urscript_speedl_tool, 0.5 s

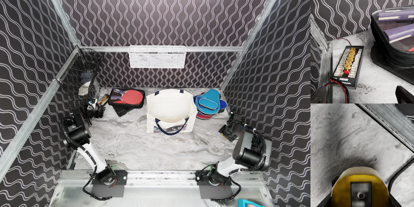R 509 864 390, 30 93 22, 61 -1 -79, 58. L -432 792 589, 21 35 92, 95 14 -27, 93. Camera 883, 0 79 62, 100 0 0

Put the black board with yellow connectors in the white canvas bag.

speedl(in_tool([-0.002, 0.000, 0.000, -0.01, 0.00, 0.00]), a=5) # right
rq_move(211) # right
speedl(in_tool([0.025, -0.089, 0.102, -0.03, -0.07, 0.05]), a=5) # left
rq_move(2) # left
